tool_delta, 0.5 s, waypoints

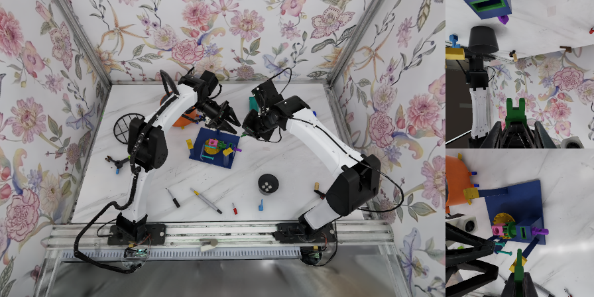R 91 700 472, -38 88 28, 80 46 -38, 7. L 49 710 496, 79 51 -35, 45 -9 89, 31. Camera 903, 0 87 50, 100 0 0

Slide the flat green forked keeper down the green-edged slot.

R501499500500500500493 L521501416492523536499
